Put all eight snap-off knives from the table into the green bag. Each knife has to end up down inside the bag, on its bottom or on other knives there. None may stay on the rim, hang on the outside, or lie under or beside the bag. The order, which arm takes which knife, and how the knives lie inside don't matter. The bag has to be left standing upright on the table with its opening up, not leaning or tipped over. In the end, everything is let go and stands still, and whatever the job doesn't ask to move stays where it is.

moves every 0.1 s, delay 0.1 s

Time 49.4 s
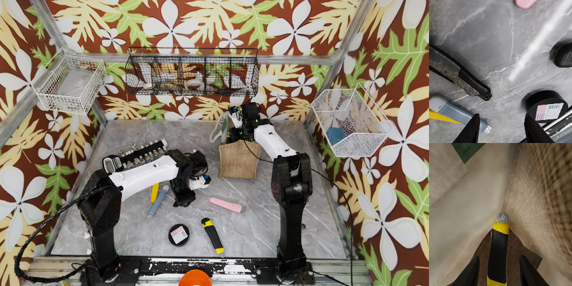C550 R525687420471579554588500548043 L468702343496600494549497413048

R499473495499505502500 L461497501505474497500
R503462493494512502500 L461497501506474498500
R505450489491518501500 L461498500505474498500
R508448486488523500500 L461498500505474498500
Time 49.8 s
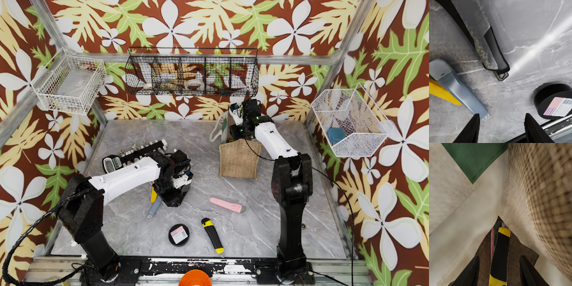C550 R525683420472579554589501545043 L456702343498600495567498426048

R507476482486518499500 L473498502505481499500
R504494473483515498500 L476498501505484499500
R504507466480513496500 L475499500505484499500
R503505468481511495500 L472500498504484500500
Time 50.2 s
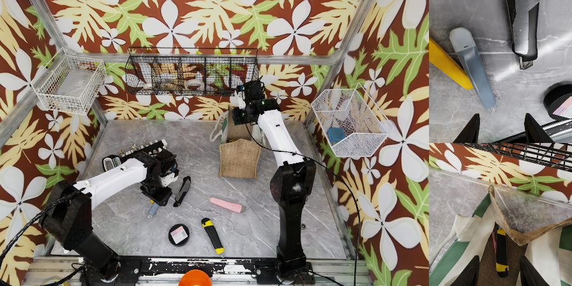C550 R527661419479579558596504528043 L446702342499600496582499443048

R500493466487508495500 L473499499504484500500
R499488461489505495500 L477499500504487500500
R499491460490503495500 L480500499504488500500
R497481457494500495500 L486499500504492500500
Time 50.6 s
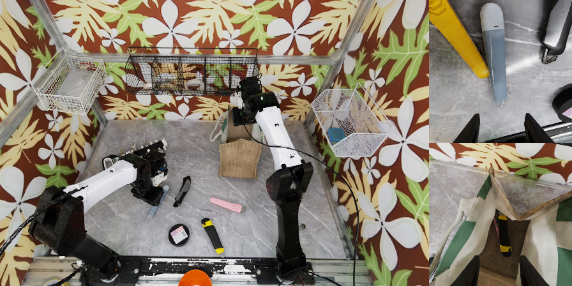C550 R527657411485585551598504522043 L438702342500600497590499456048

R495472456497497495500 L492498500504495500500
R496473463499497496500 L496498501504497500500
R495475461499495495500 L496499501504498500500
R495479460499493494500 L496499500503498500500
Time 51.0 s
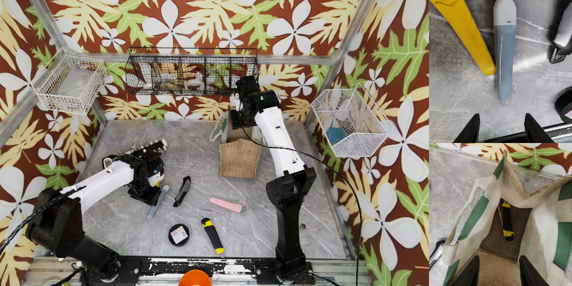C550 R525652403486587548597502524043 L436703342500600497591499459048

R493483454499490491500 L496499500503498500500
R491487449498488490500 L496498501503498501500
R490494448497487488504 L497499501
R491499450497487487500 L498500501
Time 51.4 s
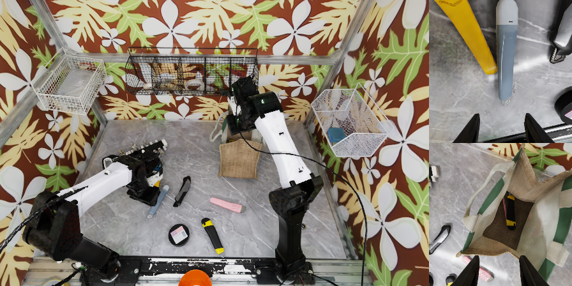C550 R521645390486587547594496534043 L436702342501600499592499461048

R492509452496486486500 L498501500
R493514453495486485500
R493519457494485485500
R492522461494485485500
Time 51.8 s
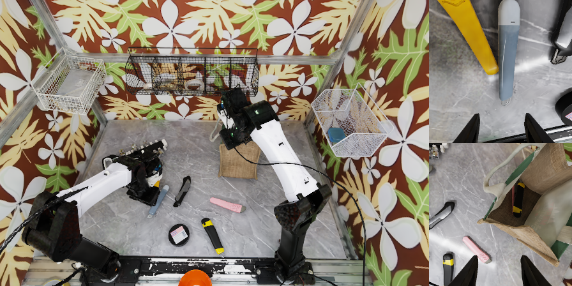C550 R516647376489590542587488548046 L436702342500600500592500462048

R494529466492484485500
R494534470491484486500
R495536475491485487500
R494537479491485488500
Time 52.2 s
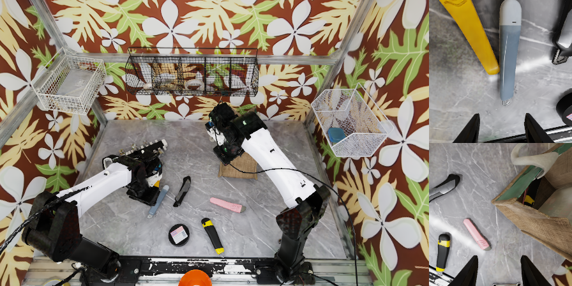C550 R512658366495595531576483563046 L435702342500600500592500462048

R493536482491485490500
R492538484491485490500
R491542485489485491500
R490547485488485490500
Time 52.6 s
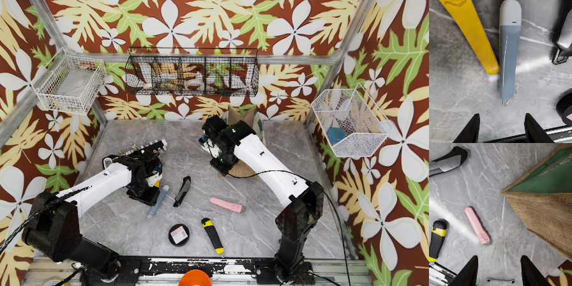C550 R510668361500597523565483574046 L435702342500600500592500462048

R489551485486485490500
R489553484486485490500
R490552484485485491500
R491548484486486492500
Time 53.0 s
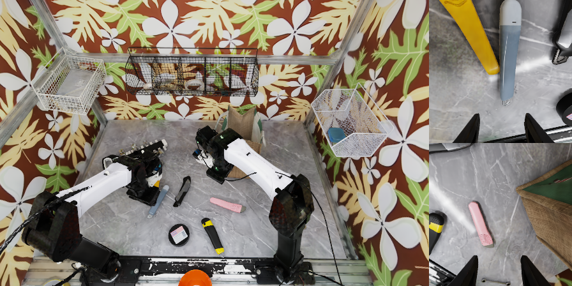C550 R507681359505599513553487584046 L435702342500600500592500462048

R494536486489489494500
R496532485489490494500
R497529485490491494500
R498530485489492494500
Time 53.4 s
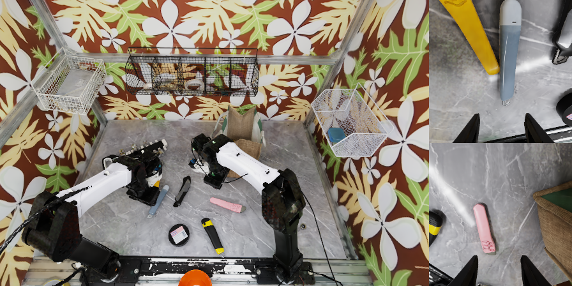C550 R504691357507600506544492589046 L435702342500600500592500462048

R499530484489493493500
R501523484490495494500
R501519484491495495500
R502517484492495495500
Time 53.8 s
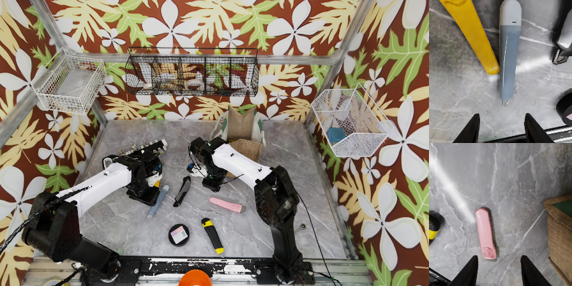C550 R502697357509600502539495592046 L435702342500600500592500462048

R502519484491495494500
R503521484491496494500
R503521483491496493500
R503520484491496494500
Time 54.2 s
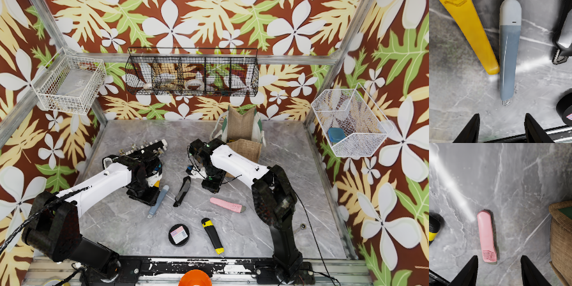C550 R502699356509600500537496593046 L435702342500600500592500462048

R503516484492496494500
R504514484492497495500
R505511485493497495500
R505510485493498495500
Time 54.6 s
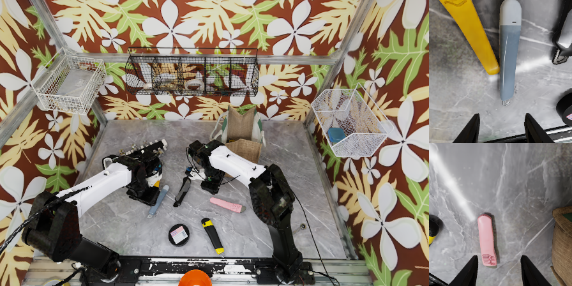C550 R501701356510600499535497594046 L435702342500600500592500462048

R505510485493498495500
R506510485493498495500
R506509486493498495500
R505506489495499496500
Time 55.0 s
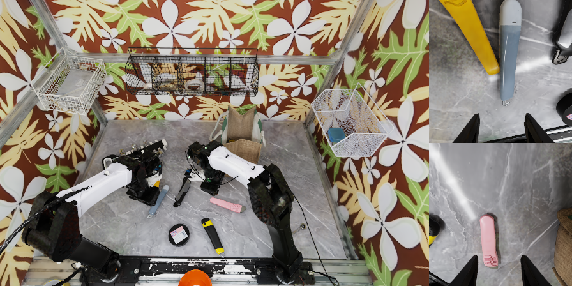C550 R501703355511599497534499594046 L435702342500600500592500462048

R503503493497500497500
R502500497
hold
hold
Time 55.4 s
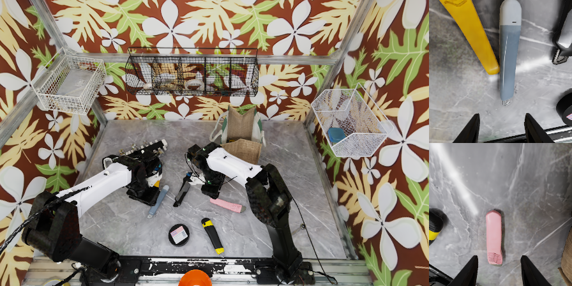C550 R502704352514599493533502594046 L435702342500600500592500462048

hold
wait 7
R497511499498499493500
R495523497496499485500
R495532495495499482505
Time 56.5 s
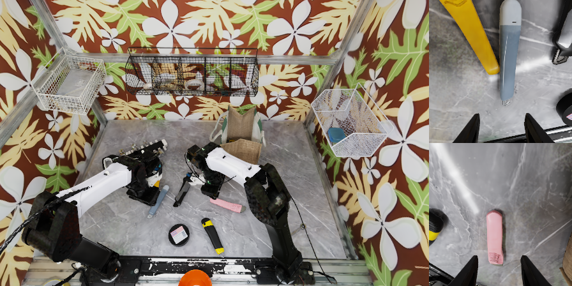C550 R501706352517598491534503594046 L435702342500600500592500462048

R498534492495499482505
R504524494497500488500
R505514499500500494500
R504507501
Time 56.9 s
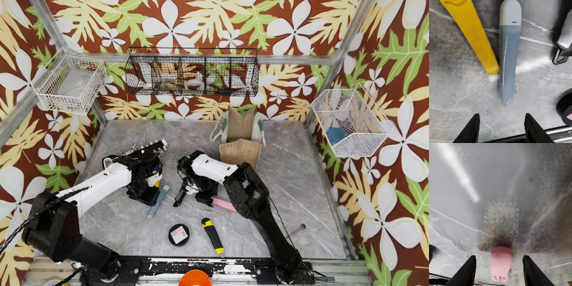C550 R499717350531594485533504594050 L435702342500600500592500462048

R503507501
R504507500
R504505500
R504503500 L503514499500501500500
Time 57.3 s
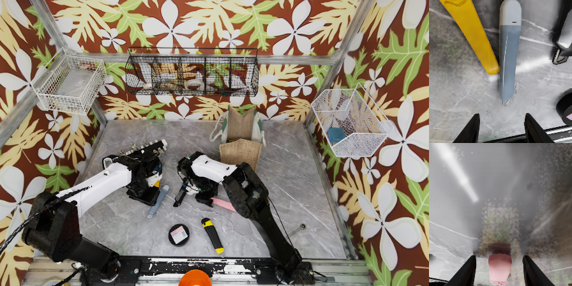C550 R500719351532594486533503594050 L435702342500600500592500462048

R504502500 L505528498500502500500
R504503500 L506538498
R504503500 L508540502
R504502499 L507534507
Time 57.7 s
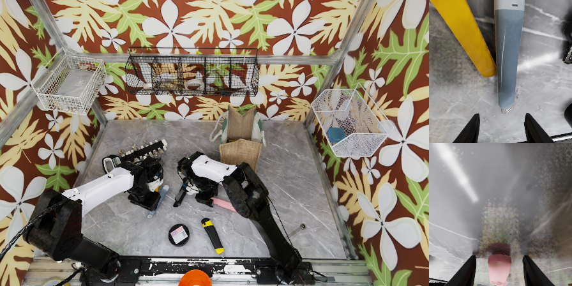C550 R500719351532594486533503594050 L435710339499600498592500460048

R503502499 L506527509503500498500
R503502499500500499460 L505519509503500498500
R502503498500500500460 L504516507
R501502499500500500468 L503511505
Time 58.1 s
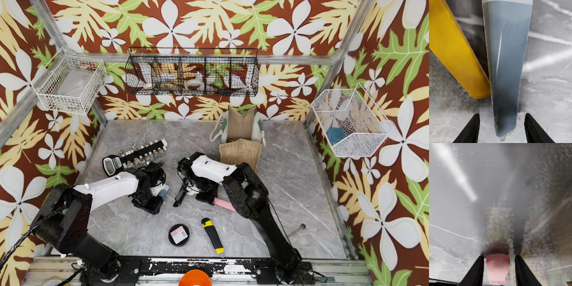C550 R500719351534593487532501595028 L436717340500600500591500460048

R500502498499500501477 L502508503
R500501498499500501477 L501506502
R500500498499501501477 L501506501
R499485499 L500505500
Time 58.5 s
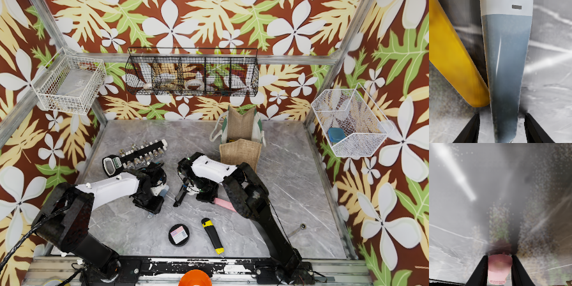C550 R501719351534593487532501595024 L437718341501600501591500460048

R499470498 L500504500
R499470498 L500503500
R500458501503502503490 L500503500499500501460
R502448503506503506490 L500503500499500501460
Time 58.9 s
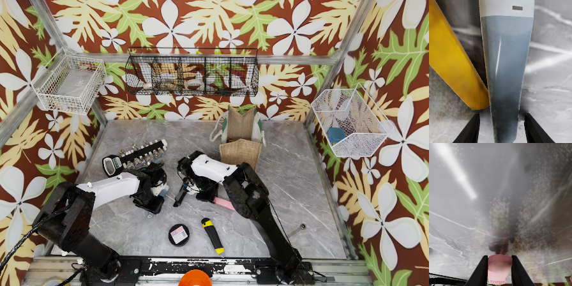C550 R501717351535593486532502595024 L437719341500600501591500460038

R502436504509505508490 L500504499499500501473
R500441503509504509490 L500504499499500500473
R503441506511507510490 L500503499498500500473
R505443508512510511490 L500503499
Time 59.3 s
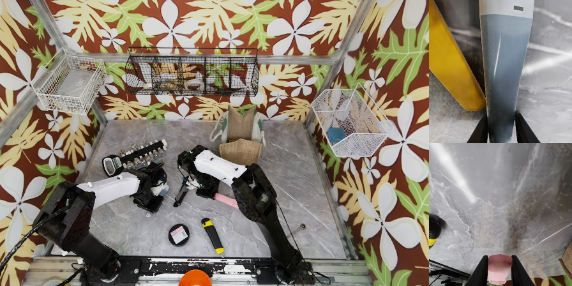C550 R501706351530595491535498594024 L437719341500600501591500460028

R506447509511511511490 L500503499
R508444510512513512490 L500502499
R507442511513515514490 L500501498
R505449509512513512490 L500501498
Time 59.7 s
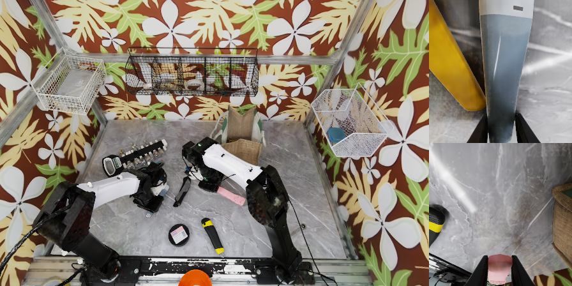C550 R503694354522598498545492589024 L437719341500600501591500460028

R504445511513515515490 L500487499
R504442513513516517490 L499472499
R506438515514519519490 L507451499499498500490
R507434517514521521490 L516434498501495500490
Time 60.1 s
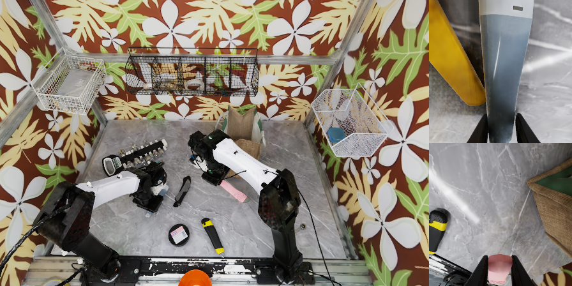C550 R506683357512599506558488581024 L436716341499600499592501460028

R507434516514521522490 L527437494501490499490
R506436515513520523490 L532449488499486500490
R506437515512520523490 L532468483497482502490
R505437516512520524490 L533478483496480502490
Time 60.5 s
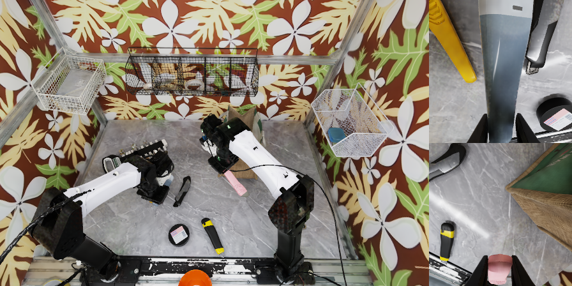C550 R509669363499599516575491565024 L447700342501600503594500465028

R505436518512519525490 L535486485497479502490
R507436517511519526490 L536489488498478501490
R507436518511518527490 L538491490499477501490
R507435518511517527490 L539492492500477500490
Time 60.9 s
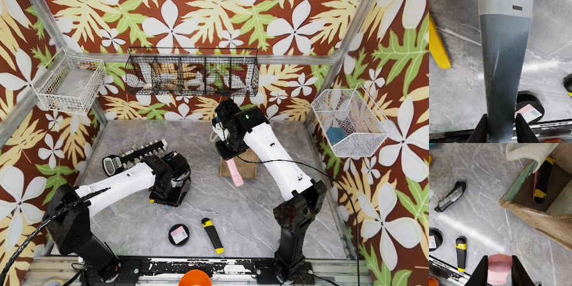C550 R513657370484596525588502548024 L459697337498600500598502480028

R503447510510512521490 L526493495500482500490
R502447511510511521490 L526494495500483500490
R503446514510511523490 L529494494500482500490
R501450512510509520490 L524494496500486500490
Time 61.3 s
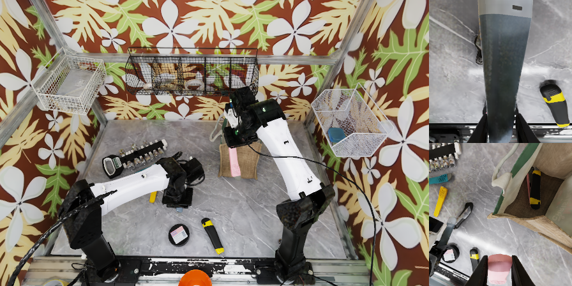C550 R516646375473590533593515534024 L469697335497600500600503496028

R504450518511510521490 L528496494500486500490
R503452520510510522490 L529496494500484500490
R500456518510507519490 L524496496501486500490
R502453525512509521490 L526497494501486500490
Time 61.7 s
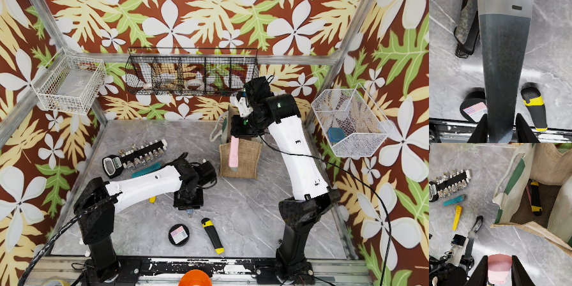C550 R519637379464583541593528524024 L479698333497600500600503508028

R502453528512509522490 L528498493500485500490
R500458525512507519490 L525497497501487499490
R503456531514507519490 L528499495500486500490
R503454533516507520490 L529500493500484500490
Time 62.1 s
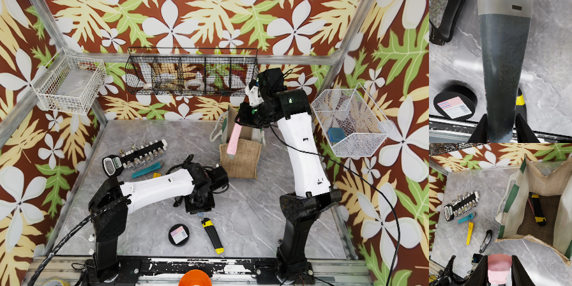C550 R522630386457575550590541515024 L487700331497600500598503519028

R502457529515505517490 L525498495501487500490
R504461534517505513490 L526501493500486500490
R504464538518505511490 L529502493500484500490
R507472544519505506490 L536506494500482500490
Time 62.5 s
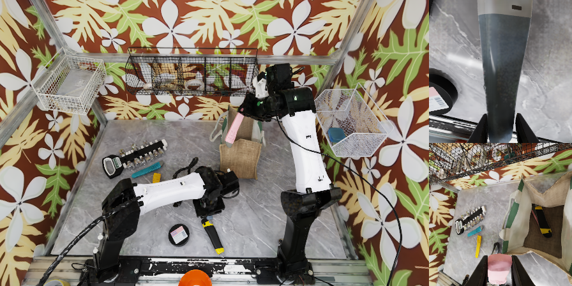C550 R525626394453567557586550511024 L497702329497600500595503531028

R510478548519505503490 L538509490500482500490
R508485541517504498490 L533512489500482501490
R507487533515503496490 L527512491500484501490
R506485524514502495490 L519509494500486501490
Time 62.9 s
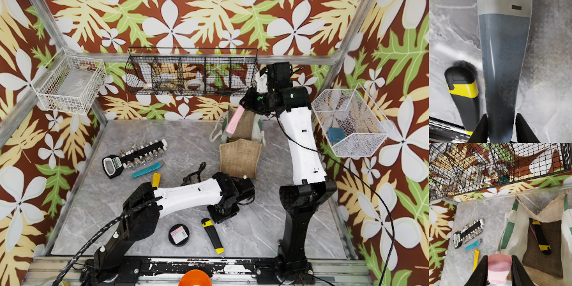C550 R528628405456563564586550509024 L509708326498600501589502545028

R504480516513501497490 L512509496500489501490
R503478511512500499490 L508508498500492500490
R501477509511500500490 L508508499500494500490
R501478508510499500490 L508507499501496499490
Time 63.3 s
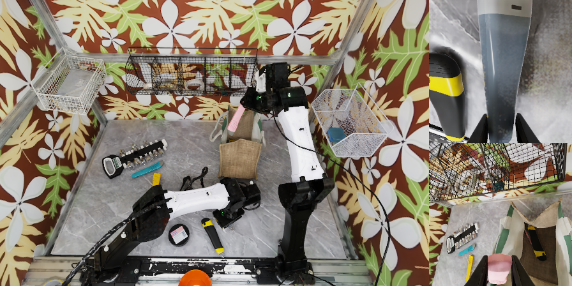C550 R529629408459563566588547510024 L513713325496600500585503553028

R501478507510500500490 L507506499501497499490
R501477507510499500490 L505505499
R501477505510500501490 L502506499
R501480504508500501490 L499509499
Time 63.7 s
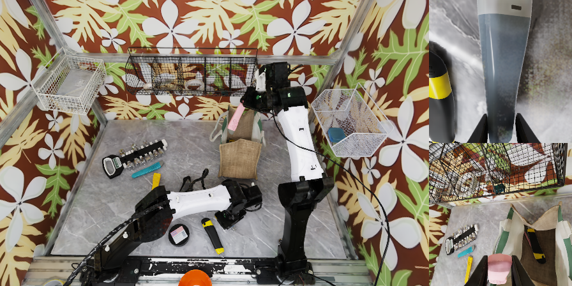C550 R529628410459561568588546511024 L515715325498600501583501555028

R501488502505500501490 L497510498
R501493499 L497507498
R501494498 L497504499
R500496497 L498502499
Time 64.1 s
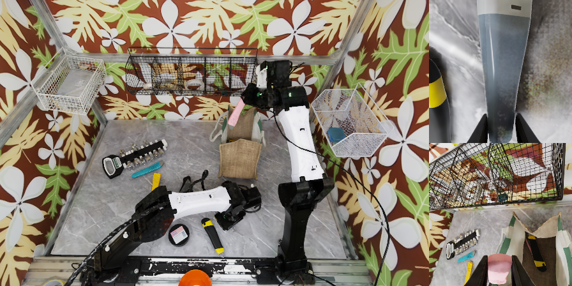C550 R529625411459557571588546514024 L515717325499600501583501556028

R500497496 L498501499
R500497496 L497501498
R500497496 L497501498
R500497496 L497501498
R500498496 L497501498
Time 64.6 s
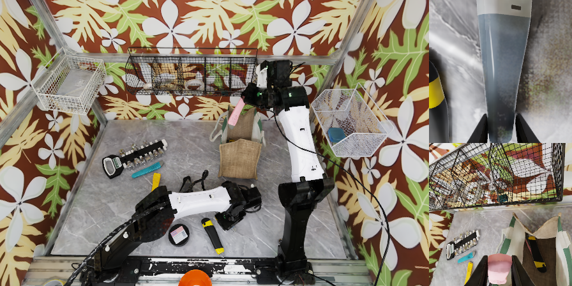C550 R529625411459557571588546514024 L516717325499600501583500556028

R500500497 L497500499
R500502499 L497499500
R499503501 L498499500
R499503501
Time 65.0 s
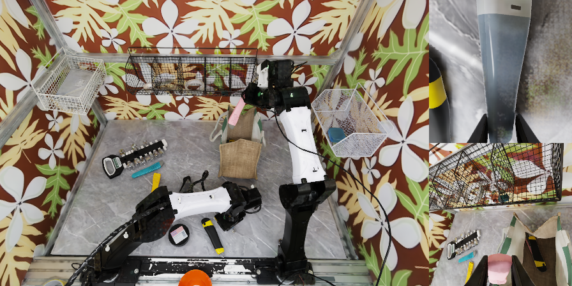C550 R529623410459556572588546514024 L515718324498600501583502556028

R499503501
R499503501
R499503501 L501499502
R500503501 L501499502
R500503501 L501499501
R503513506499500493505 L501498501500500500520
R507523511498501487500 L501497501500500500520
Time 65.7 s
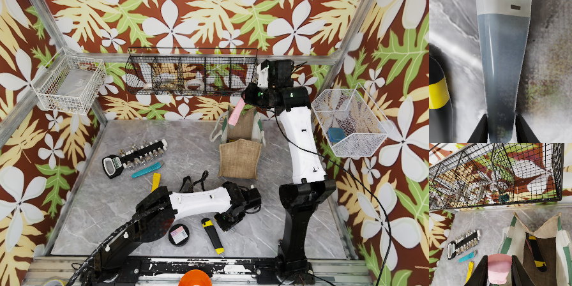C550 R529623410459556572588546515024 L514718324497600500583503556029

R506535513496502482500 L501496501500500500518
R503546514494503480500 L500496501
R499550511492503481500 L497483501
R494551508491502482500 L494469502499501500500
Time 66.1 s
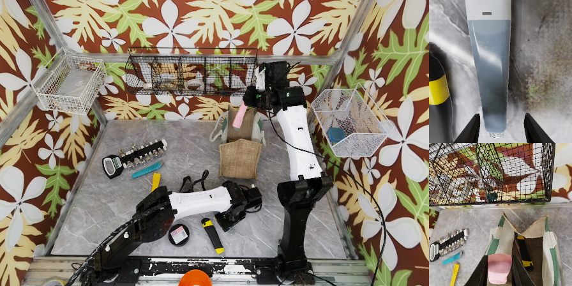C550 R531630413468563571593534512024 L515716325497600501583502556047

R495542507492502486500 L494468503
R496544505492501487500 L483468507499504500500
R497547504491500487500 L472468512499506500500
R497540503492500489500 L473471513500505499500
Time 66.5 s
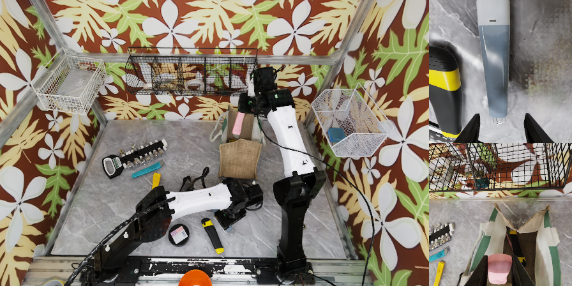C550 R529641414476571566597524510024 L513711325495600500584504554047

R495538503494496489500 L468473516500506499500
R495543502494494489500 L466479516500508499500
R495550503494490489500 L460484517499510499500
R495548505496487491500 L458485520499511499500
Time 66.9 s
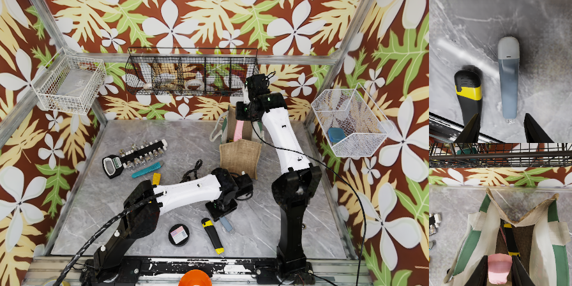C550 R529653414480578559598516512024 L504706330494600499586506551047

R493542510501484493500 L460486521500511497500
R493539514504482495500 L463487521501512496500
R491538516507480496500 L463489520501512496500
R492535519510479498500 L465490522502513495500
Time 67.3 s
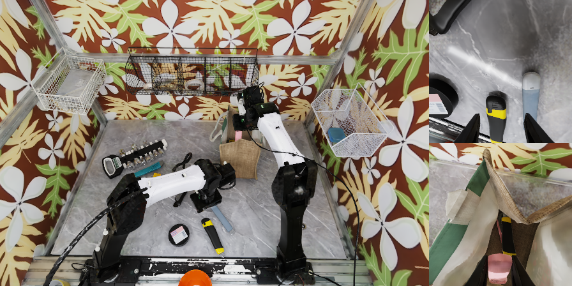C550 R527668414477582552596510526024 L490704337492600497589509544047

R492532519512479498500 L465492522502513495500
R491528517513479499500 L464493522502513495500
R490521515514481499500 L465493522503513495505
R490517513513483499500 L464493522503513495500
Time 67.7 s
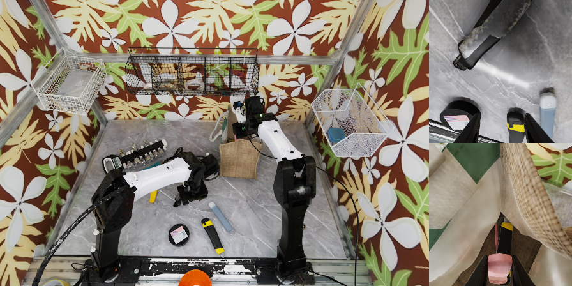C550 R526680418468579553590507544024 L478704343492600496593508536048

R494512509510488498514 L465494522503513495500
R499510505505493498511 L464494523503513496500
R501506503502497498507 L464495522503513496500
R500503502 L463495522504513496500
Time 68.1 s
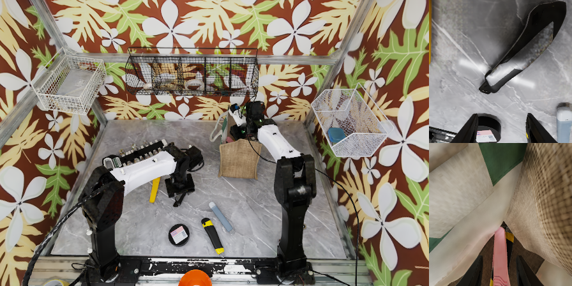C550 R524682420463574556584502554035 L465704350494600496596507528051

R502493498495505499500 L463495521504513496500
R505482495490512500500 L463495521504513496500
R507469491486518499500 L464496522505513496500
R509468486482521498500 L464497521504513496500
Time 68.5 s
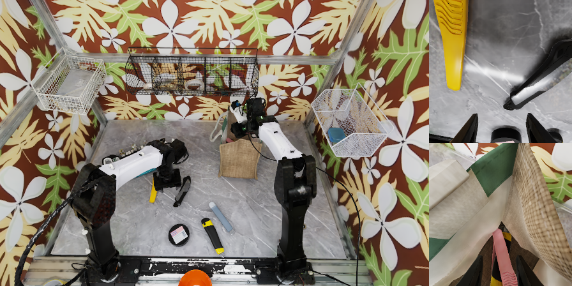C550 R525676421465574557587503550035 L453704356495600495598506520051

R508490483482517498500 L476495515505511496500
R505502474480515496500 L479495514505510496500
R505507467479514495500 L480495513505510496500
R504499469481513495500 L479495514505509497500
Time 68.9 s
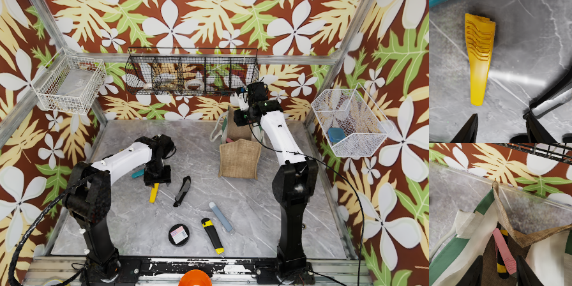C550 R527662419473578557593507535035 L444705361496600496599504513051

R502489466486511495506 L478495514505508497500
R501488462488509494506 L481495512504508497500
R501493461488507493500 L484496511504507497500
R498487457491505493500 L490496509504505497500
